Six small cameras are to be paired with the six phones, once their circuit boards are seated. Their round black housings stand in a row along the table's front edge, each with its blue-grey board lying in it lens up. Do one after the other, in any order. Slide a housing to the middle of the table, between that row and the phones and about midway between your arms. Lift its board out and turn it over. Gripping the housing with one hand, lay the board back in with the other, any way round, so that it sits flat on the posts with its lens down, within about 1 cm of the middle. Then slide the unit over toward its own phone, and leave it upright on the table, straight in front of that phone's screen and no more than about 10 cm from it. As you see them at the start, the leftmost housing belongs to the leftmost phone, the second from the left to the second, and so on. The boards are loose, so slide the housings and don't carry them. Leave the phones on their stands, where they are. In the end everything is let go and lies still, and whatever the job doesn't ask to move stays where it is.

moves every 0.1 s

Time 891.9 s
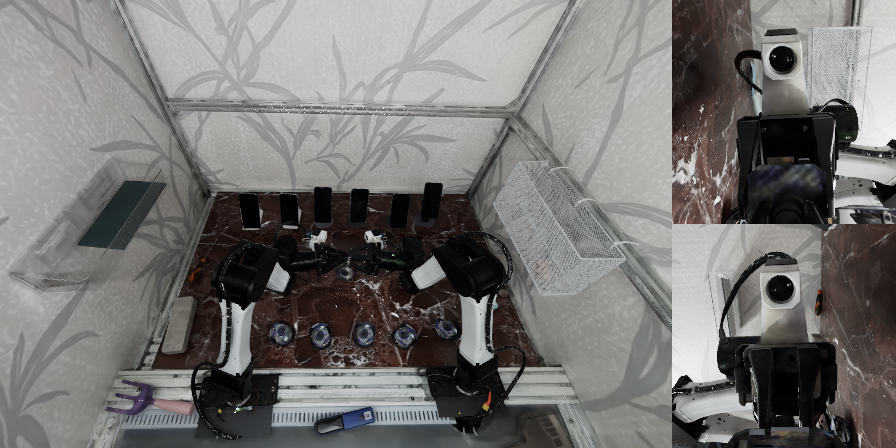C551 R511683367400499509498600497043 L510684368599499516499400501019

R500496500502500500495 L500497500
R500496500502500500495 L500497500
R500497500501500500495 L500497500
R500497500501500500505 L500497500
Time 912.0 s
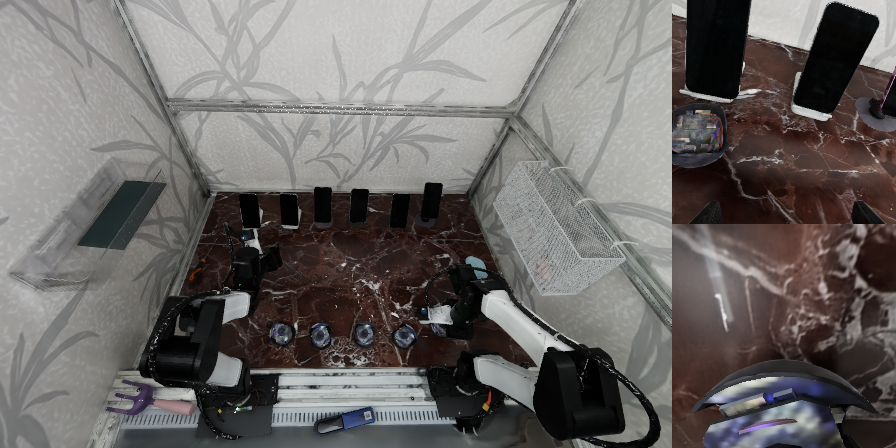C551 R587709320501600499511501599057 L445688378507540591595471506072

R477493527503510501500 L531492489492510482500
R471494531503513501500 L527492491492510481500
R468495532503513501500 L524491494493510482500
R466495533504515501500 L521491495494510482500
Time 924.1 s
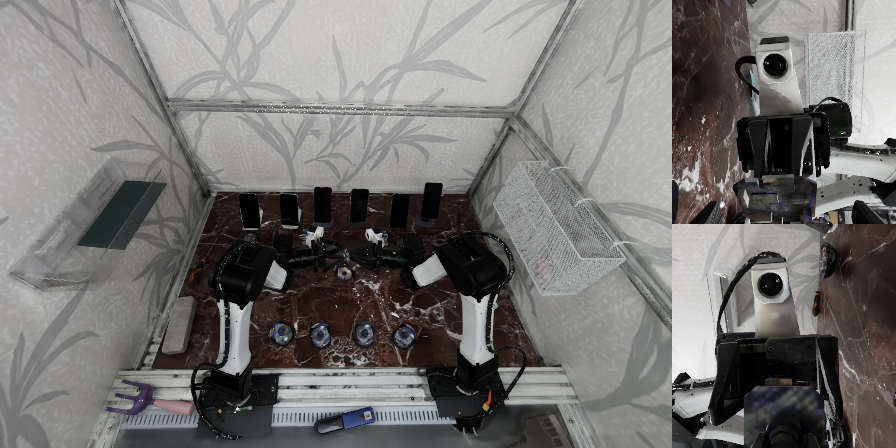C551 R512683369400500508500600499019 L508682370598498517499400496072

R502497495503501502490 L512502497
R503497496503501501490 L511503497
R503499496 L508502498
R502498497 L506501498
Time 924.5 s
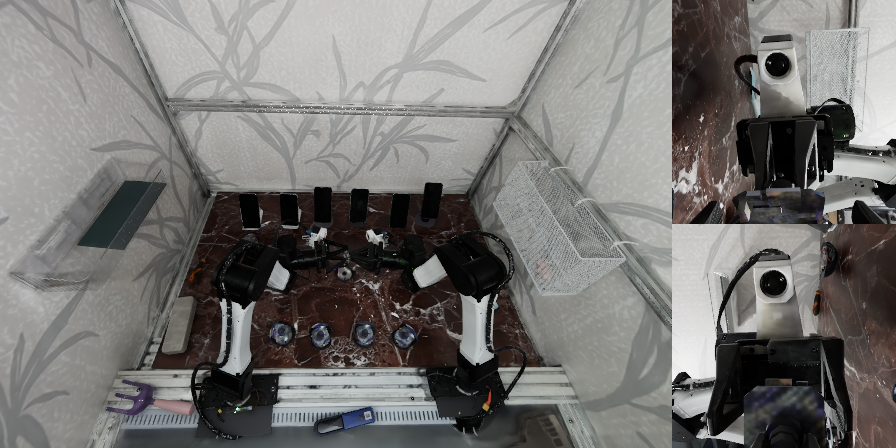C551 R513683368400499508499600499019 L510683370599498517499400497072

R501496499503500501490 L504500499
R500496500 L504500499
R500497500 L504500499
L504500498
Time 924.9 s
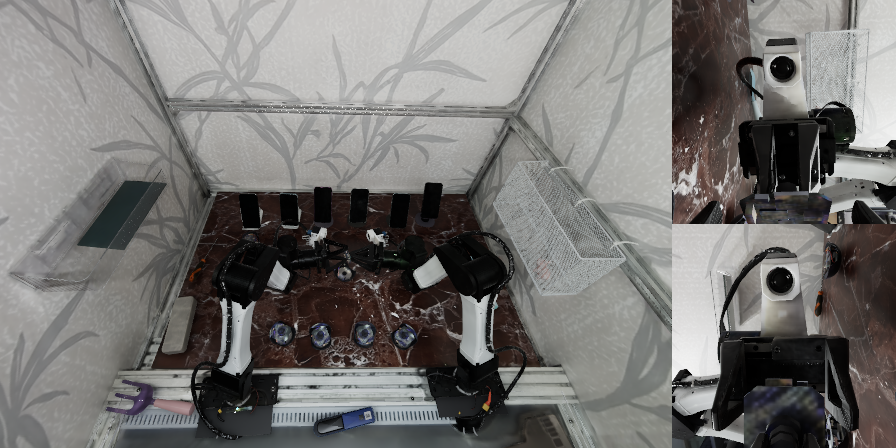C551 R513683368400498508498600501019 L510683370599498517499400498072

L503500498
L502499499
hold
hold
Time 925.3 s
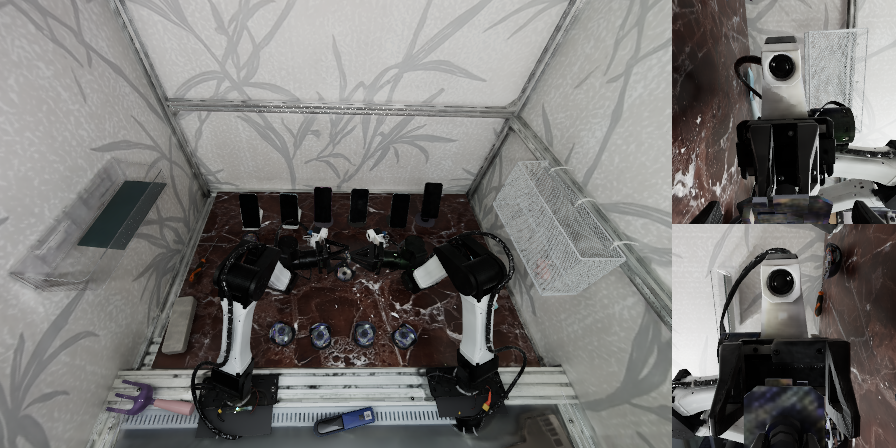C551 R513683368400498508498600502019 L511683370599498517498400497072

hold
hold
R500499500500500500505 L500501499499500501495
L500501499499500501495
L500501499499500501490
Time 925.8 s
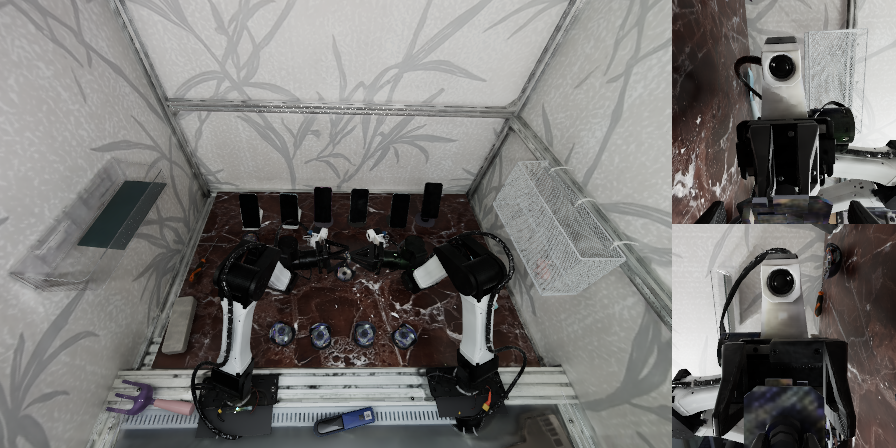C551 R513683368400498508498600502019 L511683370598498517498400498066

L500501499499500501490
L500500499500500501490
L499499499500500500490
L499498499500500500490
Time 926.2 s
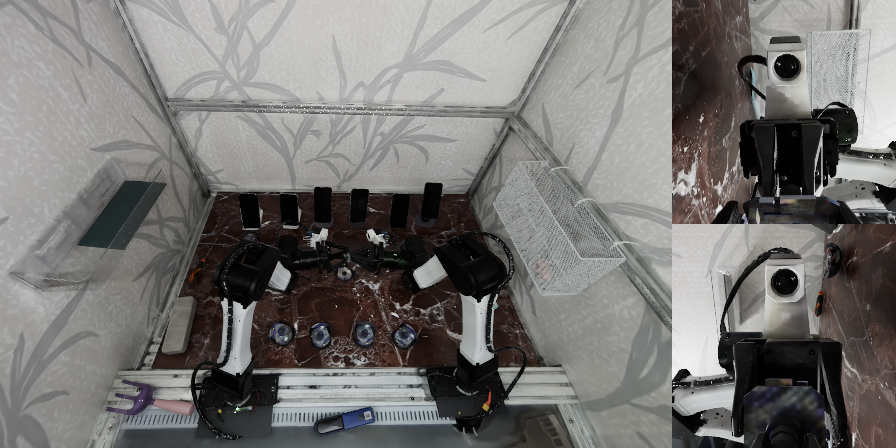C551 R513683368400498508498600502019 L511684370599498517499400499051

L499498499501500500490
L499498499501500500490
L499498499501500500490
L499498499500500500490
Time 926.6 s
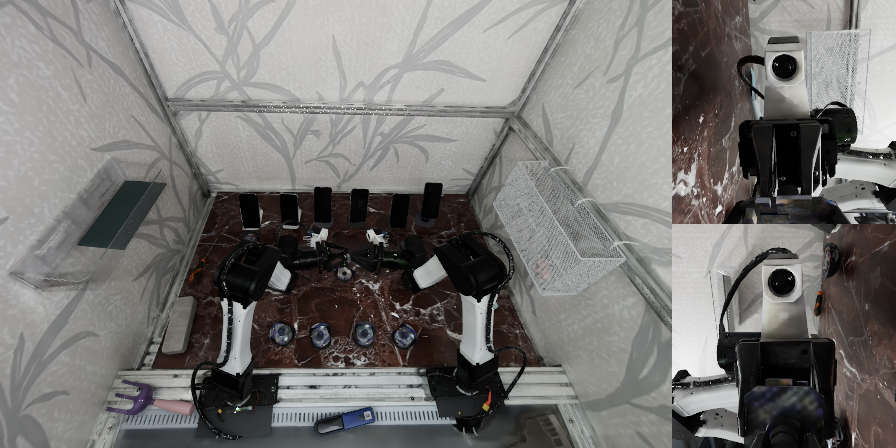C551 R513683368400499508499600501019 L511684370599498517499400499043

L500499499500500500495
L500498499500500500495
L500499500500500500495
L500499500500500500505
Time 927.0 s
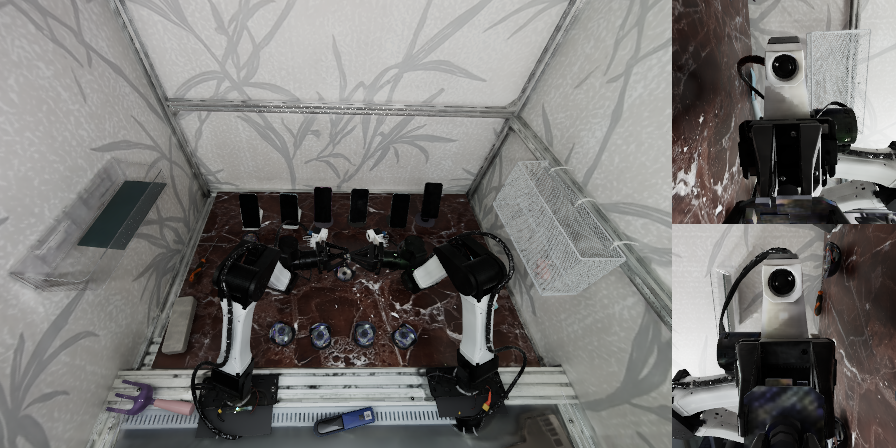C551 R513683367400498508499600502019 L511683370598499517499400498043

R502499500500500500514 L498499498
R505499500500499500509 L495500496500501500500
R506499500500499500505 L494500495
R508499501 L495499496
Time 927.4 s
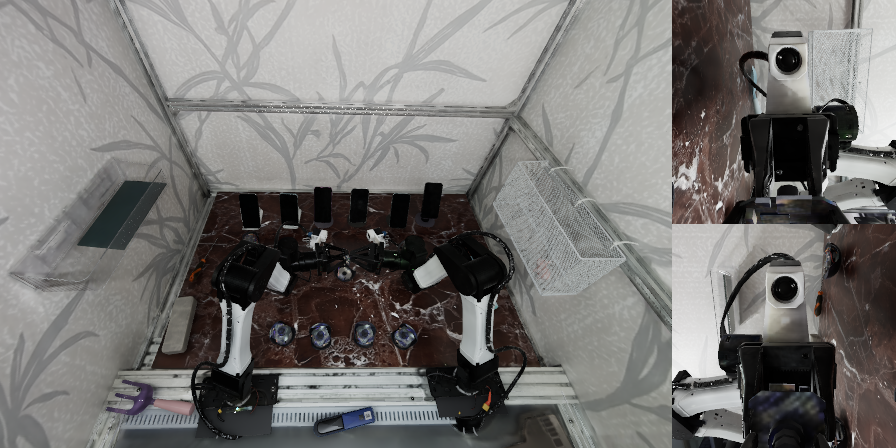C551 R514683368400498508499600502029 L510684368598499517499400500043

R512495502503500499500 L492497497501500502500
R515492501506500498500 L488494498501499504500
R514495500511502494540 L491492502499497508500
R511502499514504491540 L496494507496496512500
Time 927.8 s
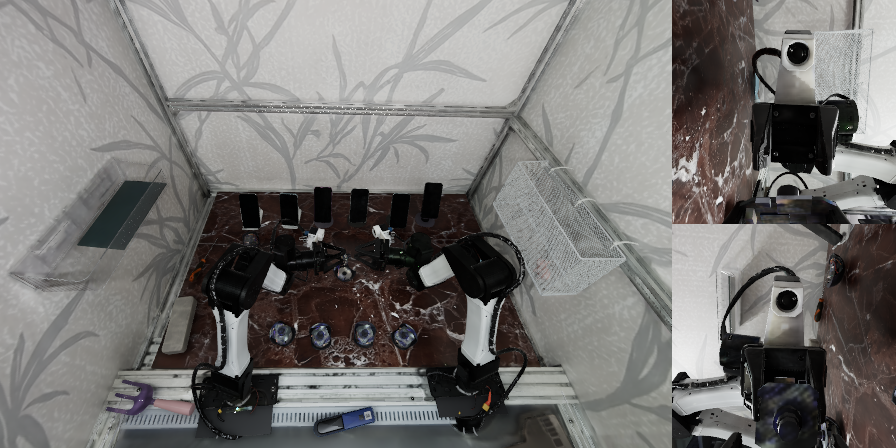C551 R517679369401499510500599511056 L508681367598503519503400499043

R505511492516504487540 L500503506490495517500
R500517488517504485528 L502511506486494521500
R500519488519504484519 L501517505483493523500
R500519489520505483505 L501521502481493524500
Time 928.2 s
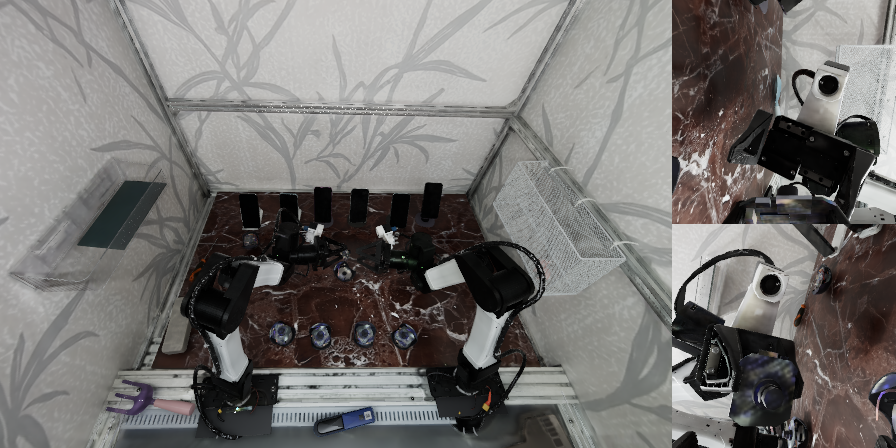C551 R518680366402509515513595530094 L508679369595522524521402508043

R502520490521505482500 L498523501480492525500
R503520491521506482500 L496522501480492525500
R504519491521506482500 L495524500479492525500
R504519491521506482500 L495525499479492525500
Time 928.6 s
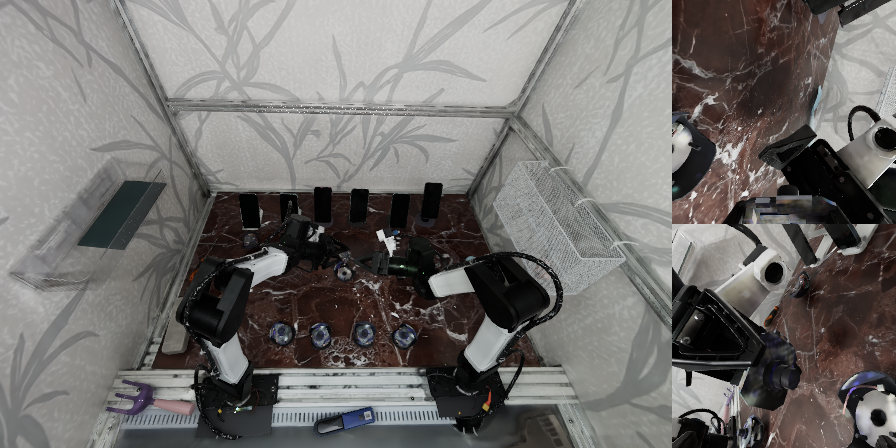C551 R519684362405519524529582549094 L508683370585547524541412526043

R504519492521506482500 L494525498479492525500
R504518493522506482500 L494525497478491525500
R502516496523507483500 L493526497477491525500
R501515499524507484500 L492527496476490526500
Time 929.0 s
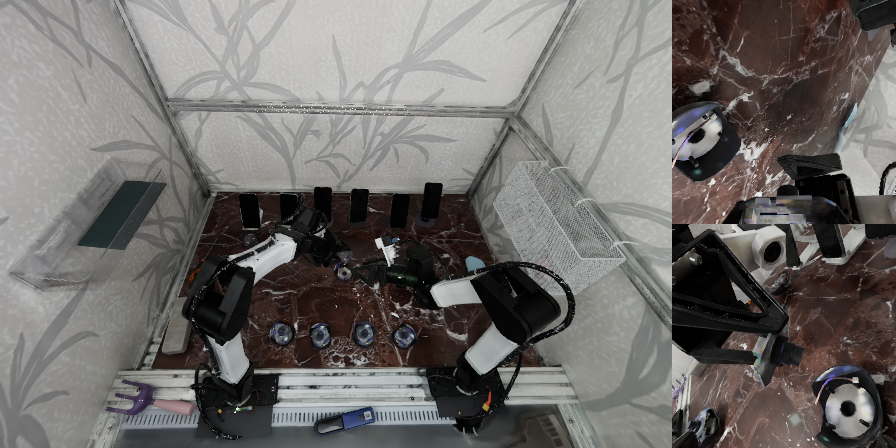C551 R519688359410528534544563564094 L508684370571567521556428541043

R499520503523507484500 L491527495476490527500
R498523506523507483500 L491527494477490527500
R496523507524507484500 L492529492477490527500
R496526507523508483500 L492533490476489528500
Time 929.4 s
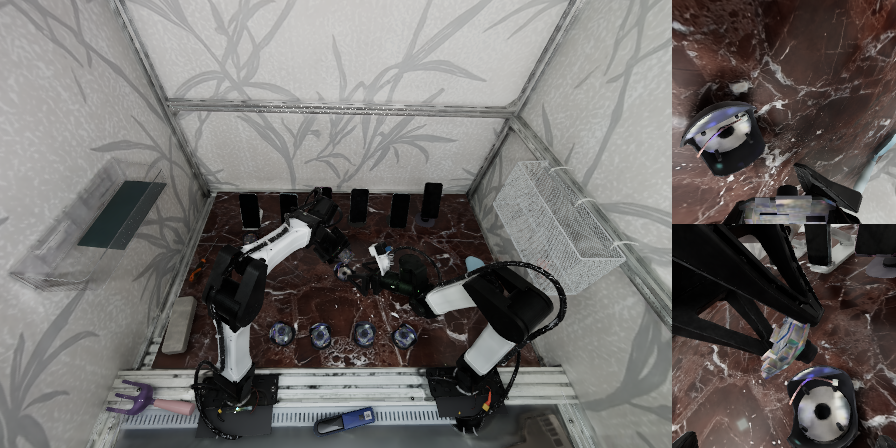C551 R517693359417533545555540574094 L509688371553584513567449555043

R497525507523508484500 L493535488476489528500
R497520508524508484500 L493536487477489528500
R493513513524508487500 L491535486478489527500
R490508517523507490500 L490532486479489526500
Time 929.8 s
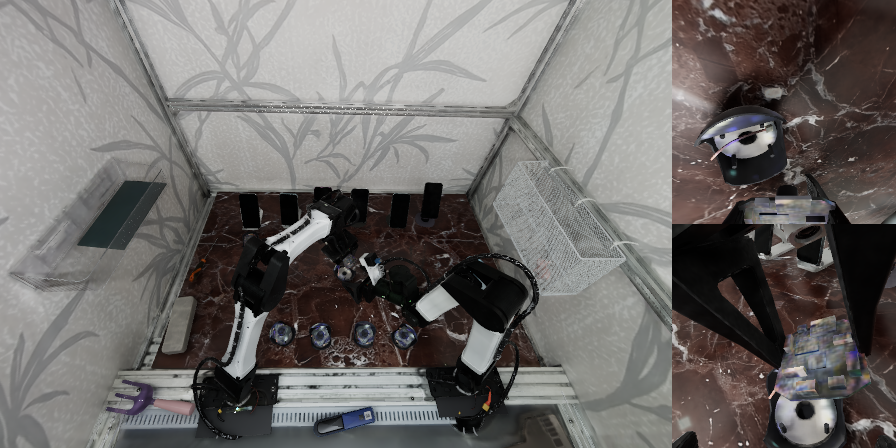C551 R515700359424535555562514577094 L511694371533594502571474566043

R492503516518506494500 L488525487483491521500
R493502516513505497495 L488519487486493516500
R493502513509504499495 L487515487489494513500
R493506510505503499492 L490513490491495511500
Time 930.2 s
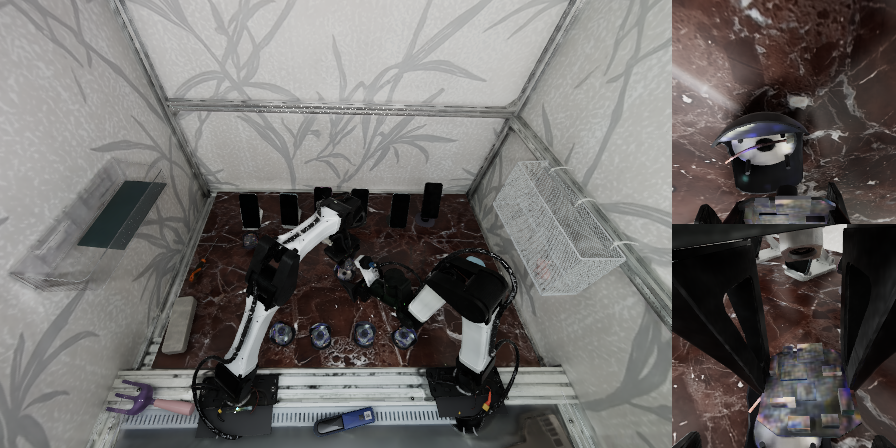C551 R513702363428531562566501575089 L510697369522597495570488571043

R493510506503502499494 L493514492492496509500
R494508505 L494515492492497508500
R496508504 L494514492493497507500
R497509503500501500500 L494513493494497506500
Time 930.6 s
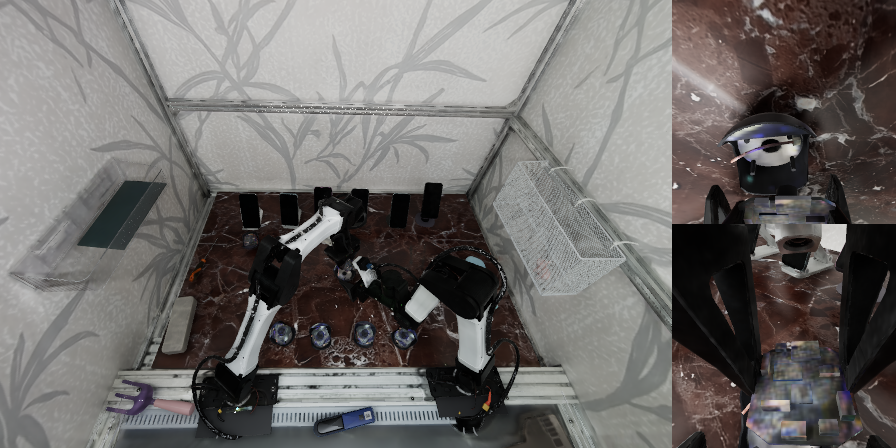C551 R513704363429531564567499575085 L510697369520598493569491572043

R497511502 L495513494494497506500
R497510502 L495512494494497506500
R497508501 L496511495495498505500
R496504501 L496507495497499503500
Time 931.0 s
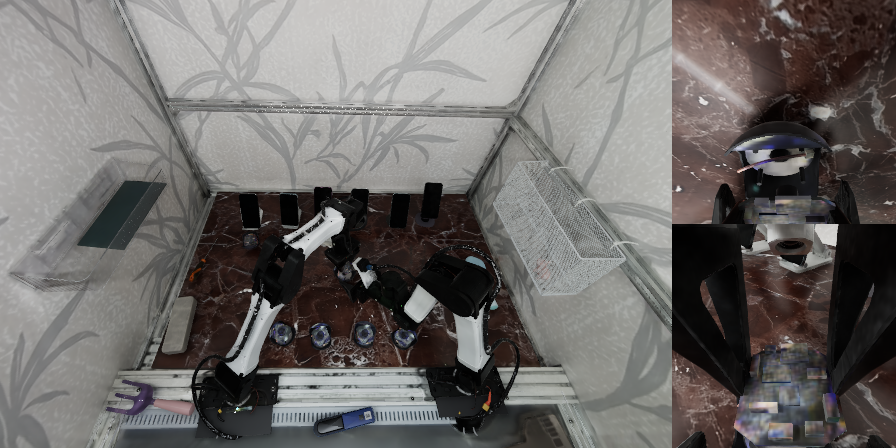C551 R513705364430532564567499574085 L509700368516598490568497573043

R496503501 L498502497
R496504501
R496505501
R497504501
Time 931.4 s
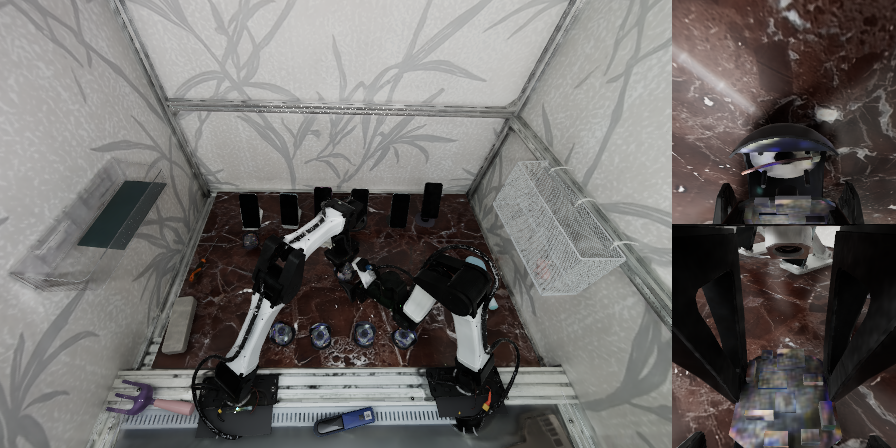C551 R512706364430531564567499574085 L509700368515598489568498573043

R499503500
hold
hold
hold
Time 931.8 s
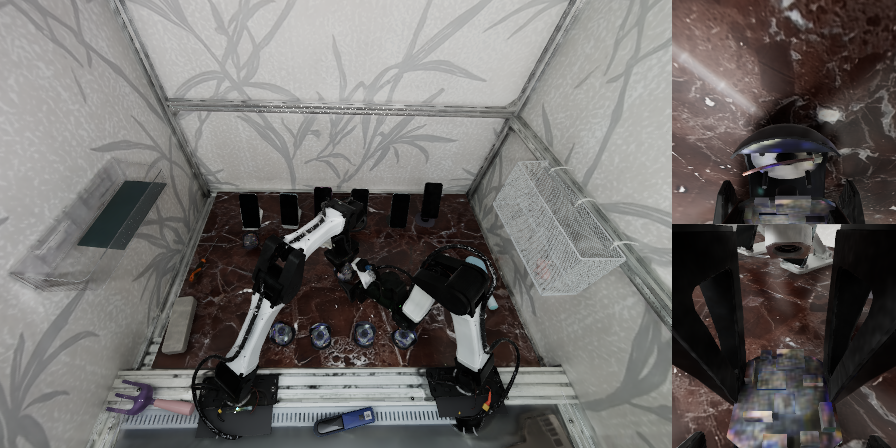C551 R512706364430531564567499574085 L509701367515598489568498573043

hold
hold
L500498501
L501498501
R500500500499500499466 L500501501500501500500
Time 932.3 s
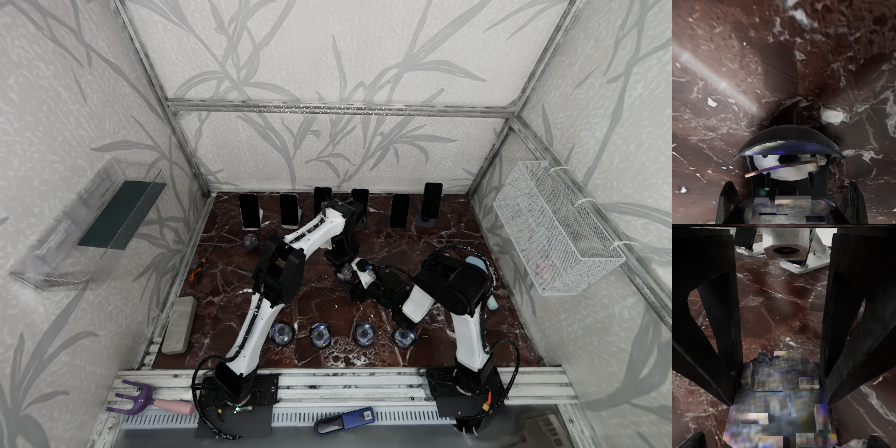C551 R512706364430531564567499574085 L508701367515598488568499573043

R500500500499500499466 L501503501501503499500
R500501500499500499482 L501507500500503500500
R501503499 L501511499
R501504499 L501510500
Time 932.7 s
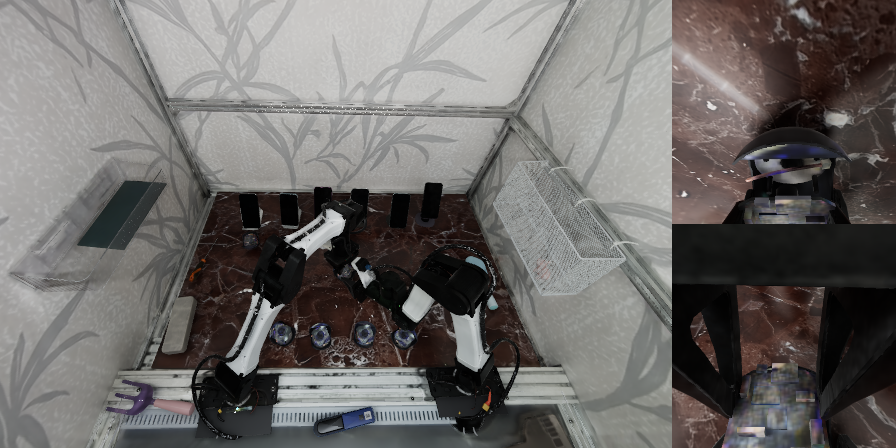C551 R512705364429530564567499574053 L508703366514598488569499573043

R501504499 L501512501
R501503499 L501511502
R501503499 L501510502
R501503499 L502508503
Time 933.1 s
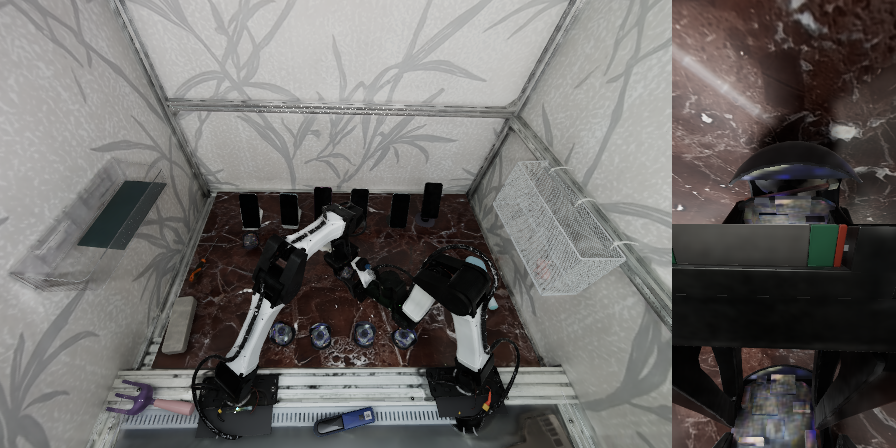C551 R512705364430531564567499574053 L508705366514598488569499572043

R501503499 L503507504501501498500
R501503499 L504506503
R501503499 L503506502
R501503499 L503505501
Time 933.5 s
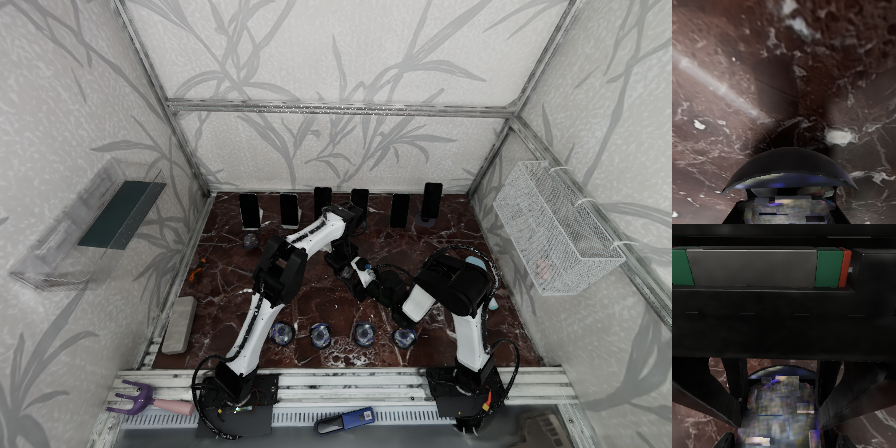C551 R512705364430531564567499574053 L508706367514598490569498572043

R501503499 L502504501
R501503499 L502503500
R501503499 L502503500
R501503499 L502503500
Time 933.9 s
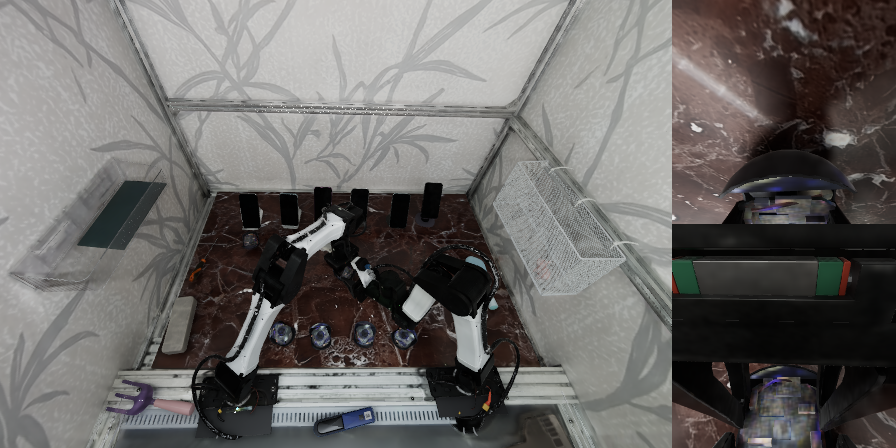C551 R512705364430531564567499574053 L508706367514598490570497572043

R501503499 L501502500
R501503499 L501502500
R501503499 L501502500
R501503499 L501502500
R501503499 L501502500
R501503499 L501502500
R501503499 L501502499
R501502499
R501503499
R501502499
R501502499
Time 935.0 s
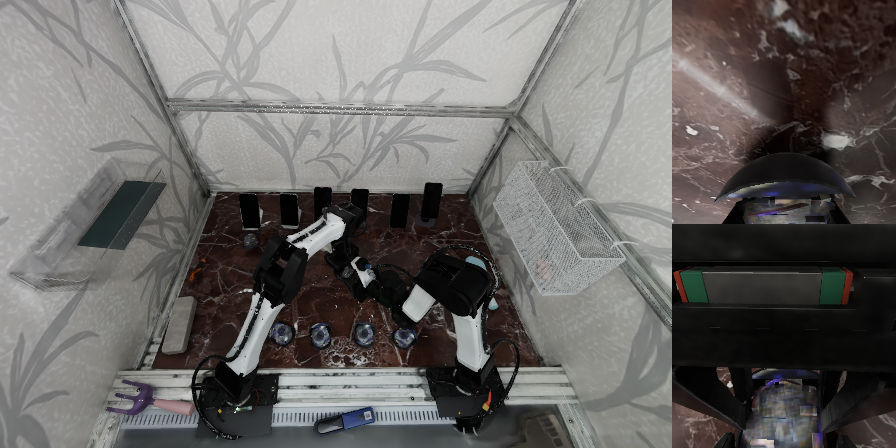C551 R512705364430531564567499574053 L509707367515598490570497572043

R501502499
R501502499
R501502499
R501502499
R501502499
R501502499
R501502499
R501502499
R501502499
R500502499
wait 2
L500500500500500501514
L500500500500500501512
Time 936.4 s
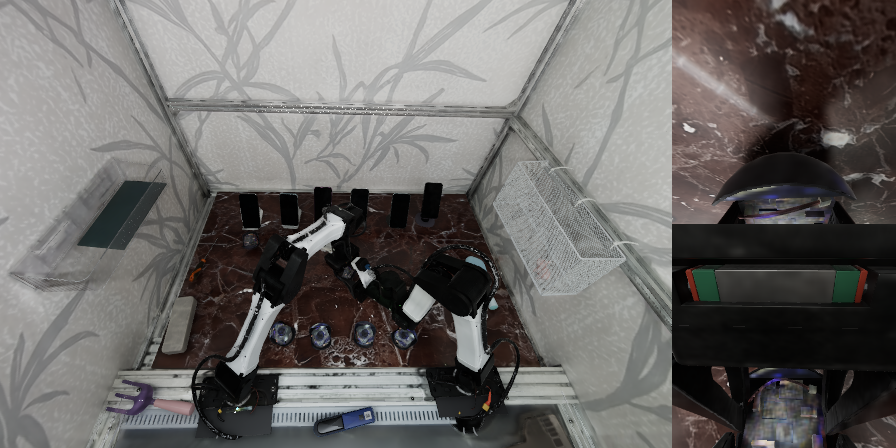C551 R512705364430531564567499574053 L509707367516598489570497572051

L499500501500500501507
L498500501
L498500501
L498499501
L498494503
R500501500 L498489505502499500500
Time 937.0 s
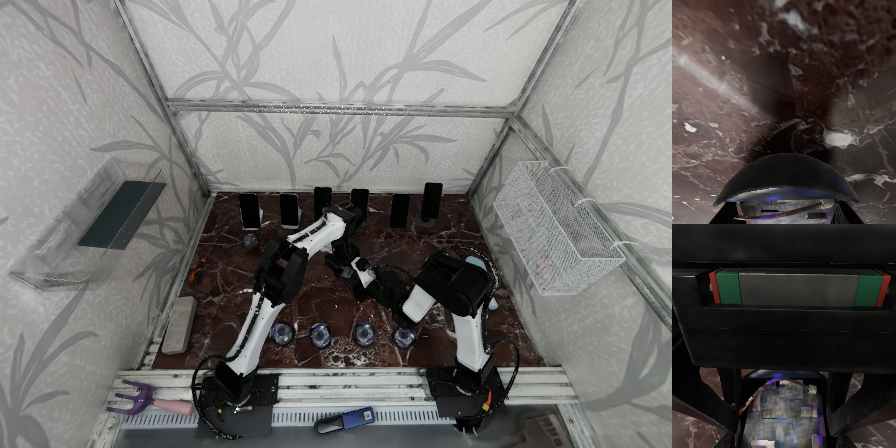C551 R512705364430531564567499574053 L509707367515598488570498572054

L498486506
L497485505
L494474508
L490464511504499499500
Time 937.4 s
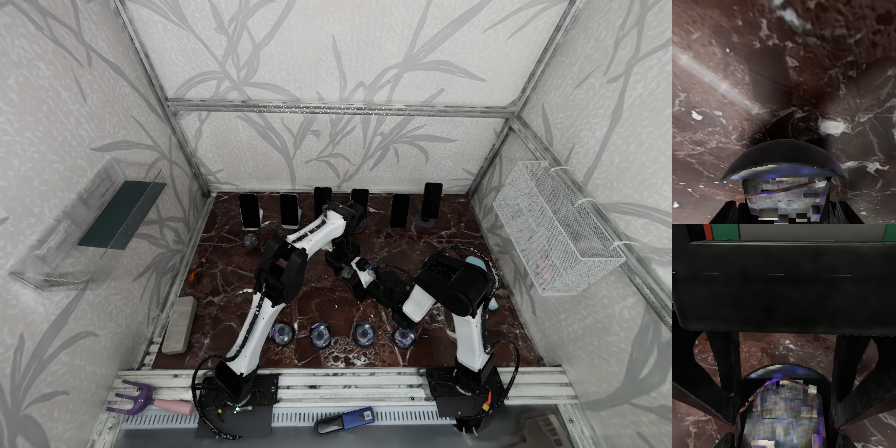C551 R512705364430531564567499574053 L509703368515598488570498572054

L481462506504503500500
L471465498503507502500
R502501502500501500500 L464470493504515503530
R505501504 L461471492508521502530
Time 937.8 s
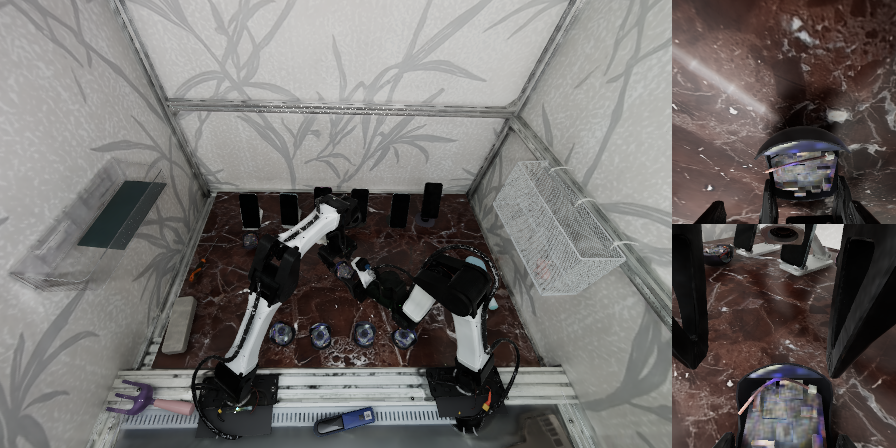C551 R512705364430531564567499574053 L503697367514598487575498566076

R506500506500502501500 L458475492510526502516
R507498508501503501500 L457479493511528503500
R514497515501506502500 L463483497512529502500
R523495523501510503500 L468486498512530501500
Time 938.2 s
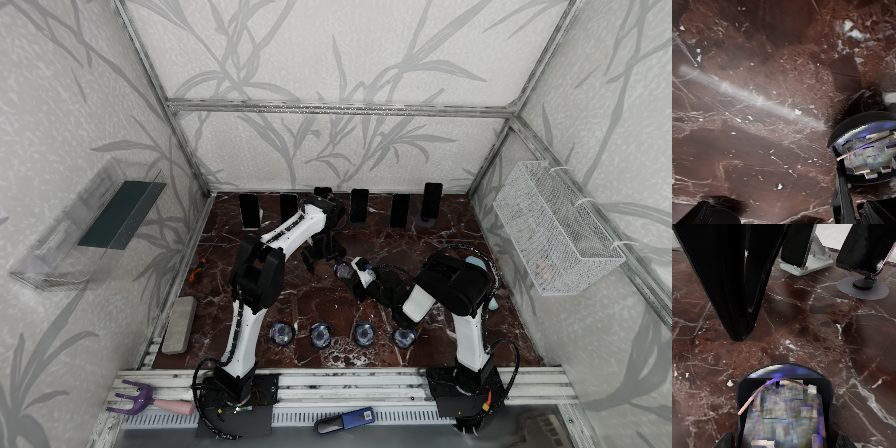C551 R512705364430531564567499574053 L491693361509599486589499545084

R534494532501514503500 L476488499512529500500
R544494540502519503500 L481489500512527500500
R542492539503519503500 L486489503512522499500
R538488535504518504500 L487489503511521499500
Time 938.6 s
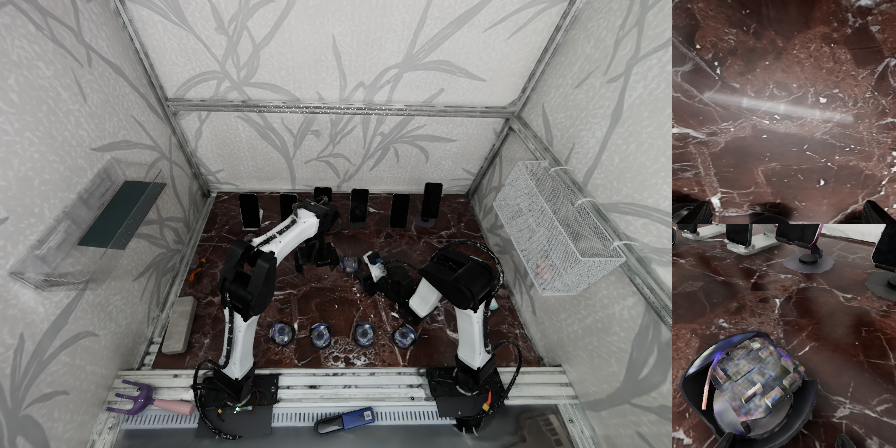C551 R524710371440537571577500564052 L487693358506599487597497523084

R532477535508516507500 L486490502511521499500
R531472535510515508500 L486490502511519499500
R537473537510517507500 L485490501511519500500
R538472536510517507500 L486489502511520499500
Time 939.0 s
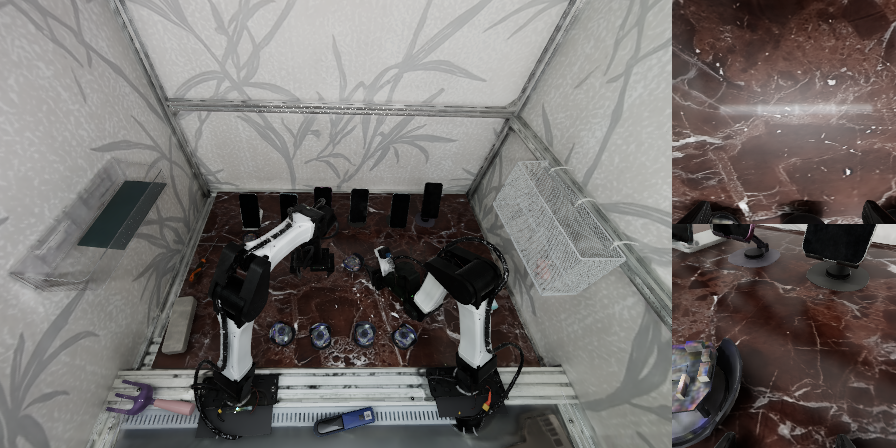C551 R536711379453538579586500551052 L484693355505599489600495502084

R535472533511516507500 L487490502511519499500
R537472532511516506500 L486490502511520499500
R539472531511516506500 L486491501511520499500
R539472530511515506500 L487491502511519499500
